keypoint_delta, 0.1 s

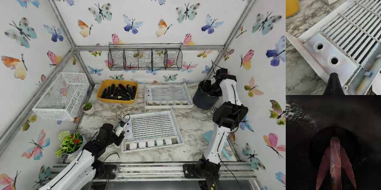R 535 658 564, 18 92 34, 93 -5 -37, 17. L -135 731 266, 46 69 56, 78 0 -63, 0. Camera 802, 0 77 63, 100 0 0

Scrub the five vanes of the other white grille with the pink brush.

R507514512504496503473499516 L498503498497505496497506496
